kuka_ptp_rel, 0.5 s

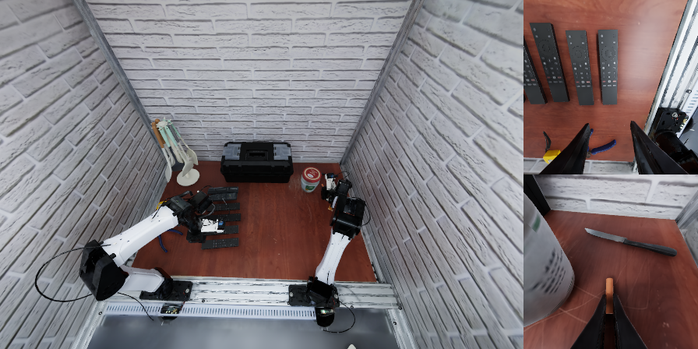R joints -21 130 76 16 -26 -19, 546 -451 15, 81 13 -57, 16 -99 1, 9. L joints -32 80 64 -72 3 50, 194 166 136, 1 -8 -100, -99 -11 0, 55. Camera -112 -102 932, 63 2 -77, 3 -100 -1

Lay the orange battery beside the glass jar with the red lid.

R: PTP_REL {A1 0.06, A2 0.01, A3 -0.36, A4 0.36, A5 -0.50, A6 1.21}
R: GRIP(0.0)
L: GRIP(54.9)
